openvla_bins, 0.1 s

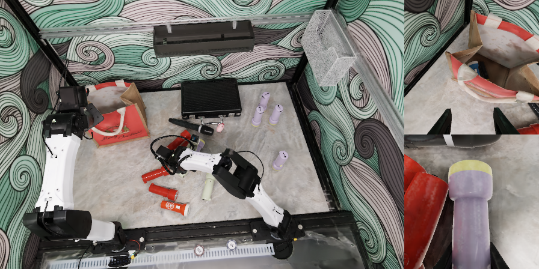R -42 105 1055, 26 -7 96, 92 34 -22, 35. L -404 -57 825, -31 -12 94, 78 -60 18, 46. Camera 979, -2 -50 -87

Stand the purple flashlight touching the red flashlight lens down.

129 127 126 128 128 128 68 128 128 128 128 128 128 126
